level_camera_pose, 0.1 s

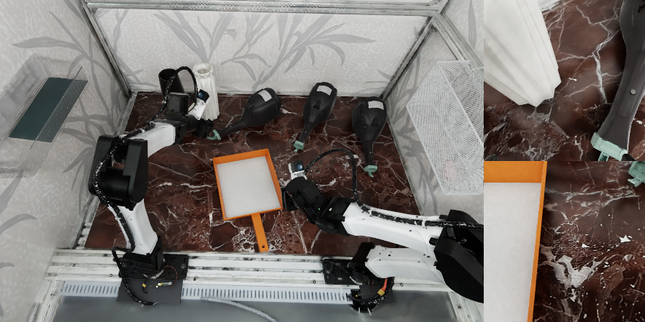R 168 759 366, -16 67 73, 97 -2 23, 63. L -142 726 628, 31 64 70, 86 12 -49, 76. Camera 832, 0 85 53, 100 0 0
R542690342484567573597498523063 L464681407531564570586512451076

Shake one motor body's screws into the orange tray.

R534688327491575565598497517062 L479682409549574547567502426075
